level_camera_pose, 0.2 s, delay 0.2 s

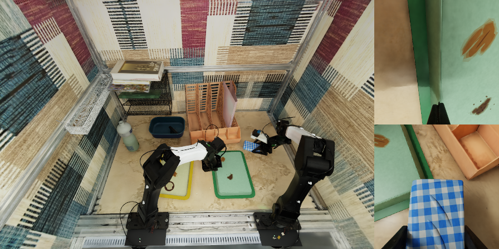R 381 808 528, -62 76 20, 36 5 93, 60. L 133 838 403, 32 95 2, 95 -32 1, 0. Camera 882, -2 75 67, 100 3 0
R595702382438576520536505593060 L533710351532595502595468501000

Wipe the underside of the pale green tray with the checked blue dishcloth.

R578698377434575509518504598019 L531716350530595500595470502000
